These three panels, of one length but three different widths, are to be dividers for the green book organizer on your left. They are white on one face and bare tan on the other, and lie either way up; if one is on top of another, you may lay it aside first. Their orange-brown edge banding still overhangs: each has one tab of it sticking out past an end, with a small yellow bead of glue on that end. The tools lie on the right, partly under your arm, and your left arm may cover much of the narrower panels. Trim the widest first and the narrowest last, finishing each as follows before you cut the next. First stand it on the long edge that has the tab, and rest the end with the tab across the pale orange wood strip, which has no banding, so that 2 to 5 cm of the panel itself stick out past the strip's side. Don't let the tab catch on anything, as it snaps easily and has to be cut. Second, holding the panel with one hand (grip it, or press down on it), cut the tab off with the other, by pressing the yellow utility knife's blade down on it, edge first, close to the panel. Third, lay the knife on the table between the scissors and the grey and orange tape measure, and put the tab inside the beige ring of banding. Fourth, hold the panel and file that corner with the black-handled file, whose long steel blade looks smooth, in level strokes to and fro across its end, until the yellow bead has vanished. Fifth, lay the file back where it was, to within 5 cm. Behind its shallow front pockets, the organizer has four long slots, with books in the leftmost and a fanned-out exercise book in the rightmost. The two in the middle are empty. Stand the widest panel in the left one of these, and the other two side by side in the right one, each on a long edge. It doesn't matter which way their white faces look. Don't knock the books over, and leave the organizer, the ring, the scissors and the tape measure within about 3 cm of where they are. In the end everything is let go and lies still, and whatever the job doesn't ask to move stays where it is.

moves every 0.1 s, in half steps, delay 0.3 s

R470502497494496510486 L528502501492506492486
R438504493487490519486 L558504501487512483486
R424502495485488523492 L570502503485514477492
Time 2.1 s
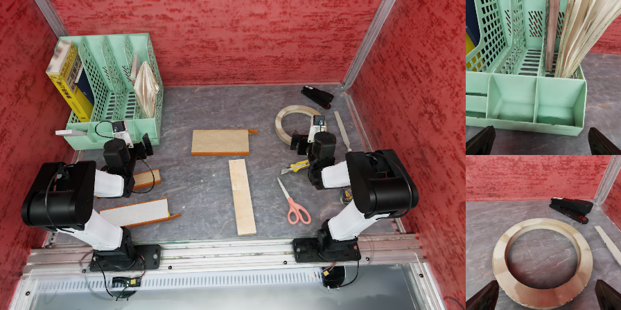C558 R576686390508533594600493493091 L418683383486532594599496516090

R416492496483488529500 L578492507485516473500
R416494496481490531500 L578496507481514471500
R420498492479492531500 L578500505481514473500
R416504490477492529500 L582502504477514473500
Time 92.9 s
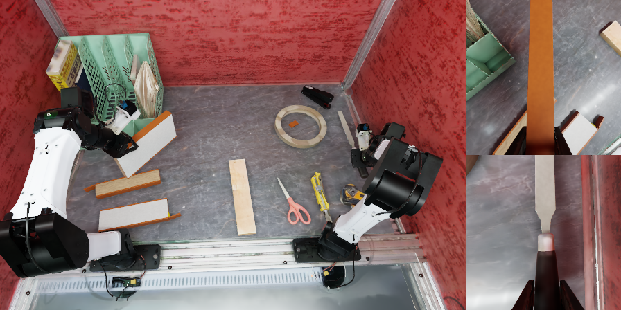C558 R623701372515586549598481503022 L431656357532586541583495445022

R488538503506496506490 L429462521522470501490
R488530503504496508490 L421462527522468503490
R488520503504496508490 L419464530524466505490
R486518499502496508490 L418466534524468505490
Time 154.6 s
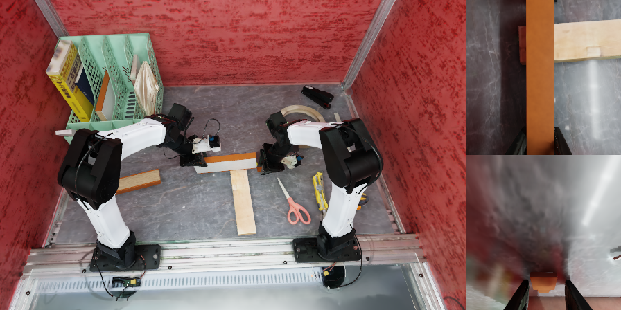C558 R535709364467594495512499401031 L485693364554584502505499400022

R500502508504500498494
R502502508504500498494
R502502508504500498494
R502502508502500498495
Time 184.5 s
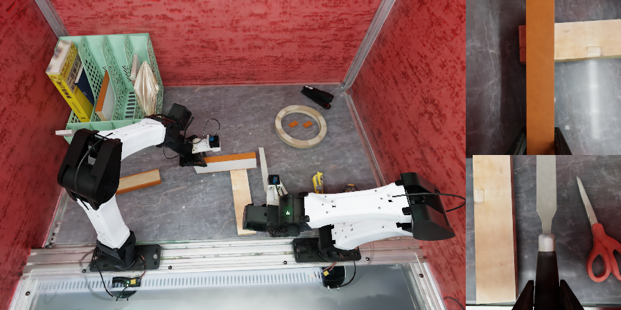C558 R536692317501587549600496506022 L485693364554584502505499400022

R477512511506486494490
R479508519507482488490
R479504529505482484490
R476500537505484482490
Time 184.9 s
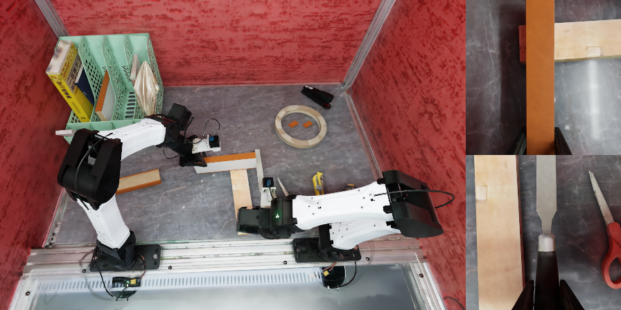C558 R533696318501586550600496505022 L485693364554584502505499400022

R474498543505484480490
R474496545505484478490
R501496530505494484490
R525496515506504490490
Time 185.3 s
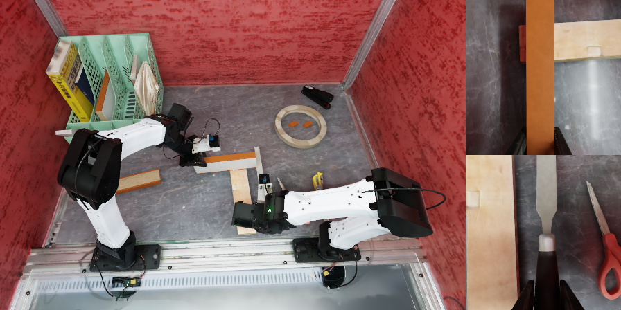C558 R533697322508586551599487506022 L485693364554584502506498400022

R533496487506502504490
R539494468505502512490
R542500456505502516490
R540508452501504514490
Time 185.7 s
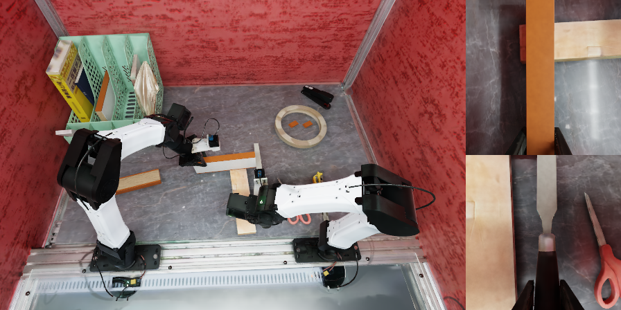C558 R532697325512585550598482506022 L484693364554584502506498400022

R527522469502506504490
R517530485500508496490
R494526494500500494490
R476520495500492498490
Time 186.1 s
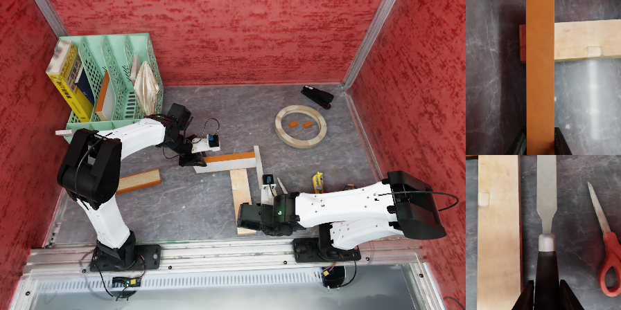C558 R533695319499585552600496508022 L484693364554584502506498400022

R480512505502488492490
R481506513503484488490
R479502525501484484490
R478500535501484480490
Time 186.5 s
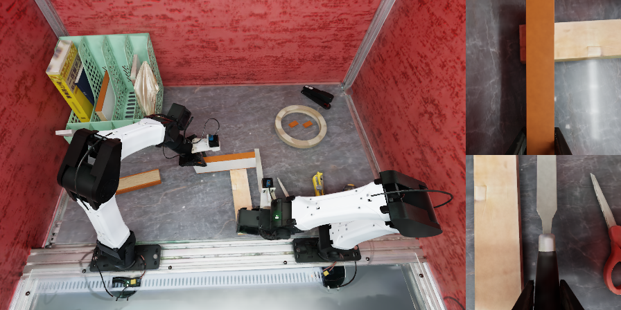C558 R533698318501585552600495506022 L484693364554584502506499400022

R478498539503486480490
R478498541503484478490
R505496532503494482490
R529494525505504486490
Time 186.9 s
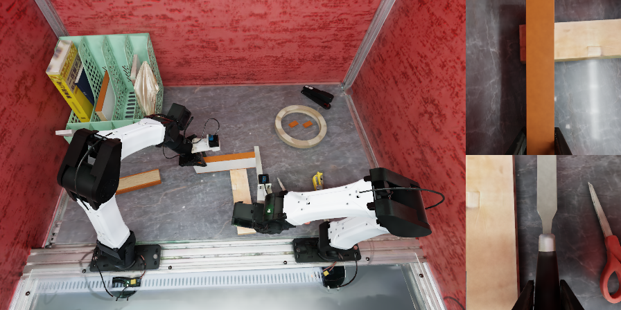C558 R532698322508585552599487506022 L484693364554584502506499400022

R547482522504504492490
R563470525504502494490
R585452532504500494490
R603450531502498490490
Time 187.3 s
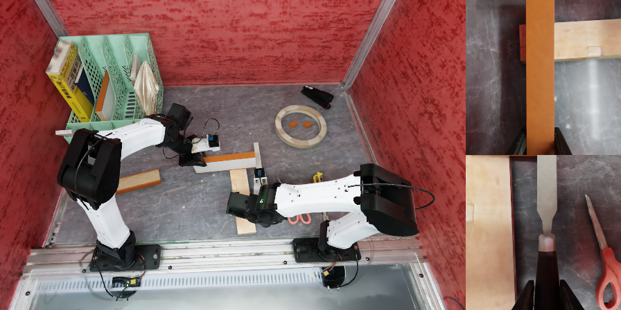C558 R532698327513585551598482506022 L484693364554584502506499400022

R615448531499496486490
R617450529495492482490
R586476512493490480490
R548498494489486479490
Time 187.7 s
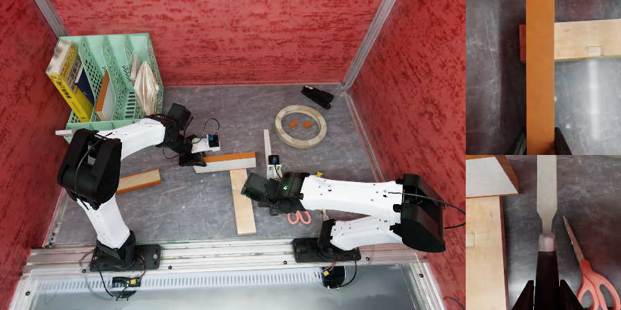C558 R540687334508584554600490501022 L484693364554584502506499400022

R515514485489484483490
R507514488491490488490
R506512490494494492490
R508510492494498494490
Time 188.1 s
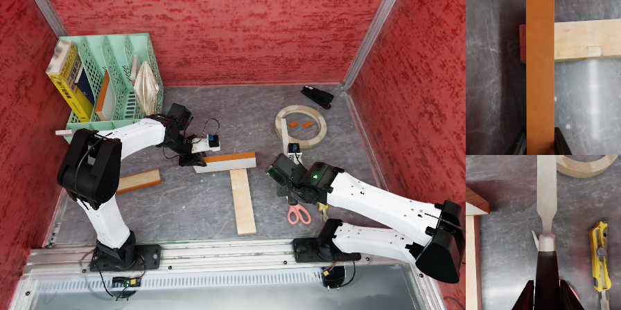C558 R552681338510583555599487501022 L484693364554584502506499400022

R506508492496498494490
R506508494
R504506496
R502504498
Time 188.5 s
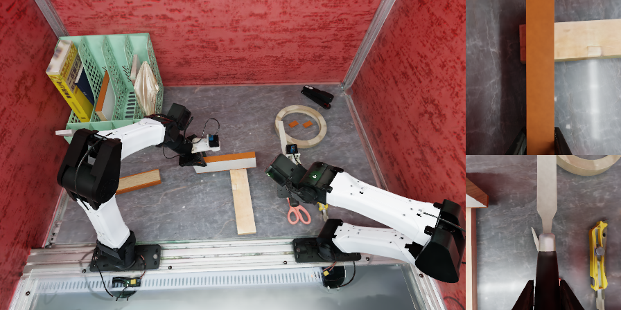C558 R553682337511584553599484504022 L484693364554584502506499400022

R502504498
hold
R502502500
R504502500
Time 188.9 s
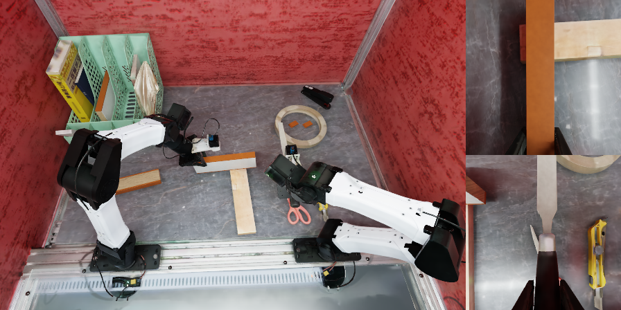C558 R553682337512584552598483505022 L484693364554584502506499400022

R504502500
hold
hold
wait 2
R519490523498502502490
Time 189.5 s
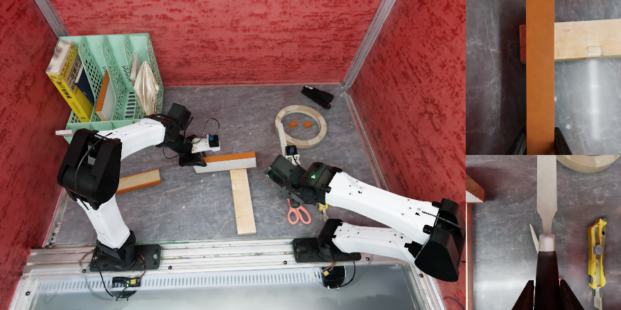C558 R553682337512584552598482505022 L484693364554584502506499400022

R538480544496502502490
R538478546
R528476551498492506490 L498470498
R519476561502486510490 L496440498
R525476575503486512490 L496412498
R509478562506486510490 L498412502
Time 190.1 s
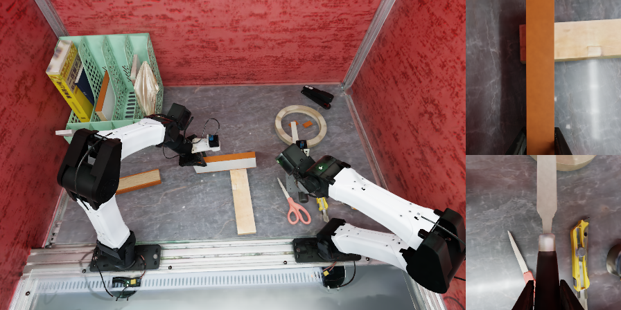C558 R562683341519586548598479499022 L484693364554584502506499400022

R505478566508482510490 L496394504510500490490
R509476572512480511490 L488380499513500489490
R526472585516486511490 L482366497513500489490
R513470573516486509490 L488382503515500489490
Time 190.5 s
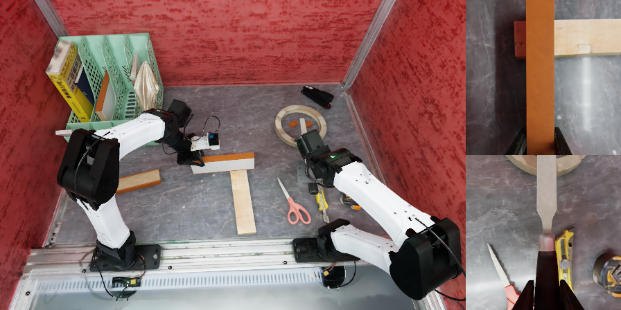C558 R570683348519588544598479499022 L483689362549587497506493400022

R519468567516484509490 L480394503513494489490
R533468564514484509490 L470408497510490490490
R551470562514486509490 L462408494508486492490
R559470563514486509490 L458412500512480493490
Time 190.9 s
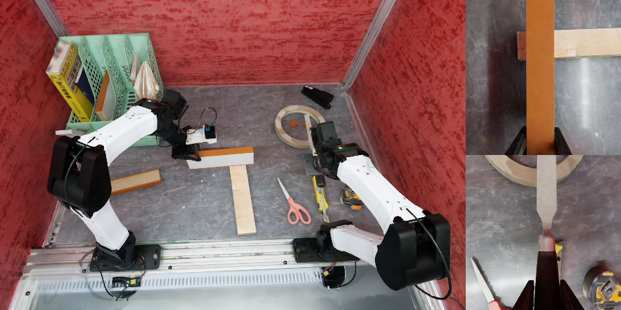C558 R577684354518588544598480501022 L481678360550587498506495400022

R557470561514482509490 L454418502514476493490
R559468563514482507490 L450430502512470493490
R563466563518482507490 L446444500508466494490
R565466563518482505490 L444458496506464496490
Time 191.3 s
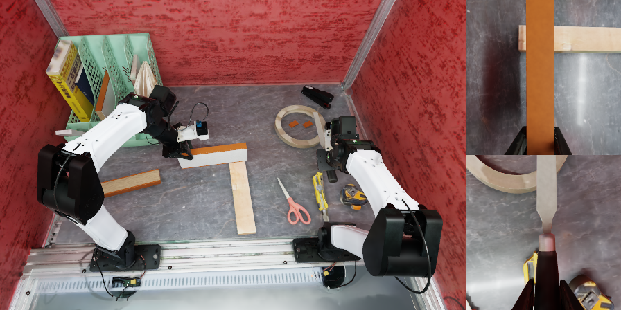C558 R588684358517589542598481500022 L474671358548588500513493401022

R567466563520482505490 L444466496506462498490
R569466565520482503490 L442466497506462498490
R571468565522484503490 L442464499508460498490
R571468563524484503490 L442464501510462498490
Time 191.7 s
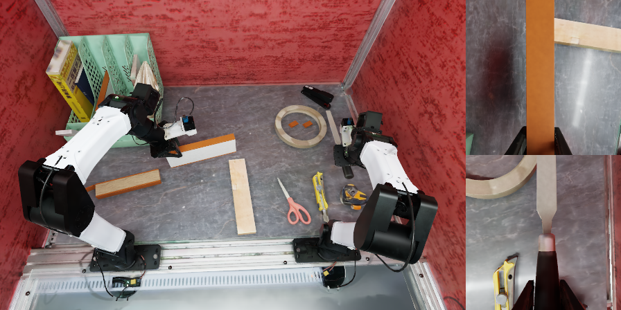C558 R602684362516590541598482500022 L466667357546588508528494404022

R563490561524484501490 L434464499510456500490
R555512558524484501490 L426466499508452500490
R534510552522484501490 L444466502510462498490
R516526547522486501490 L448468504510464498490
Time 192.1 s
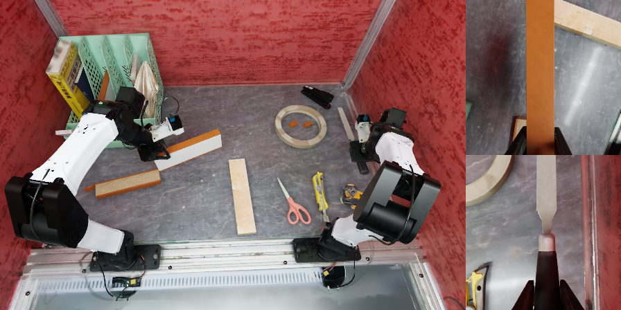C558 R615684366515589542599483501022 L456666355541590515546494411022

R502542540520488501490 L452470506510464498490
R497556534518490503490 L450472506510464500490
R499558532516492505490 L438472507512456501490
R504548538518492503490 L430472507512452503490
